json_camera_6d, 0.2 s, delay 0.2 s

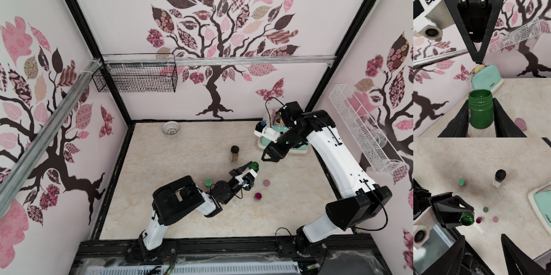R 245 67 737, -35 49 80, 63 -51 58, 61. L 196 126 780, 73 -64 24, 67 73 -11, 33. Camera 890, -1 -64 -77
{"right": {"position": [0.245, 0.067, 0.737], "rotation": [-0.692, -0.710, 0.133, 0.633, -0.508, 0.584], "gripper": 0.061}, "left": {"position": [0.196, 0.126, 0.780], "rotation": [0.105, -0.246, -0.964, 0.674, 0.730, -0.113], "gripper": 0.033}}

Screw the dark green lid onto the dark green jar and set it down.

{"right": {"position": [0.245, 0.074, 0.745], "rotation": [-0.700, -0.697, 0.157, 0.636, -0.508, 0.582], "gripper": 0.062}, "left": {"position": [0.138, 0.115, 0.748], "rotation": [0.085, -0.229, -0.970, 0.713, 0.694, -0.101], "gripper": 0.020}}
